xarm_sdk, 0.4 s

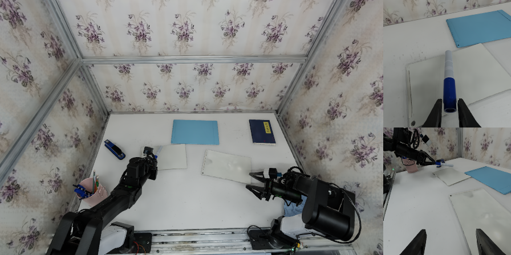R 210 -226 112, 43 89 -14, 89 -44 -9, 60. L 324 221 95, 84 -21 -51, -27 -96 -4, 17. Camera -129 56 882, 65 -3 -76, -3 -100 2
right.set_servo_cartesian([210.3, -225.7, 112.0, -146.3, -80.3, 30.2])
right.set_gripper_position(564)
left.set_servo_cartesian([324.1, 220.7, 94.8, -175.1, -59.3, -19.6])
left.set_gripper_position(159)

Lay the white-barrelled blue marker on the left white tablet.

right.set_servo_cartesian([210.2, -225.7, 112.0, -146.2, -80.3, 30.0])
right.set_gripper_position(569)
left.set_servo_cartesian([347.7, 204.0, 65.5, -180.2, -65.6, -15.9])
left.set_gripper_position(138)
